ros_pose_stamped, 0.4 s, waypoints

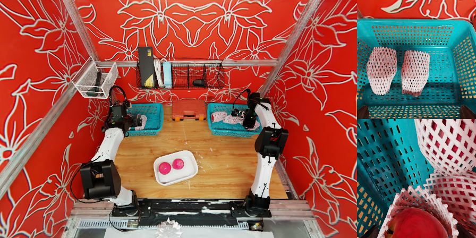R 492 -400 105, 21 -15 -97, 90 -35 25, 78. L 438 348 203, 76 3 -65, 5 -100 2, 97. Camera -126 57 875, 64 1 -77, 1 -100 -1
right_pose: {position: {x: 0.4918, y: -0.4002, z: 0.1053}, orientation: {x: 0.820, y: 0.557, z: 0.043, w: 0.122}}
right_gripper: {position: 0.0780}
left_pose: {position: {x: 0.4376, y: 0.3477, z: 0.2034}, orientation: {x: -0.908, y: -0.028, z: -0.417, w: 0.001}}
left_gripper: {position: 0.0966}

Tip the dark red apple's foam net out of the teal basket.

right_pose: {position: {x: 0.4881, y: -0.3974, z: 0.1846}, orientation: {x: 0.799, y: 0.562, z: 0.046, w: 0.207}}
right_gripper: {position: 0.0719}
left_pose: {position: {x: 0.4376, y: 0.3477, z: 0.2034}, orientation: {x: -0.908, y: -0.029, z: -0.417, w: 0.001}}
left_gripper: {position: 0.0974}
